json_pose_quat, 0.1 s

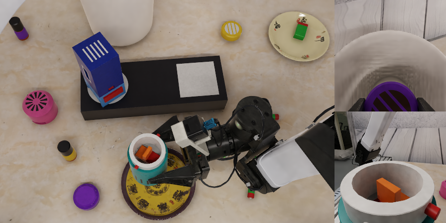R 182 14 150, -27 96 0, 96 27 -1, 66. L 569 107 270, 75 -26 -60, -32 -95 0, 51. Camera 3 -2 745, 41 -2 -91, -1 -100 2
{"right": {"position": [0.182, 0.014, 0.150], "rotation": [0.565, -0.433, -0.561, -0.423], "gripper": 0.066}, "left": {"position": [0.569, 0.107, 0.270], "rotation": [0.074, 0.883, -0.147, 0.439], "gripper": 0.051}}

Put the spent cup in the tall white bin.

{"right": {"gripper": 0.024}, "left": {"position": [0.569, 0.106, 0.268], "rotation": [0.074, 0.884, -0.147, 0.438], "gripper": 0.011}}
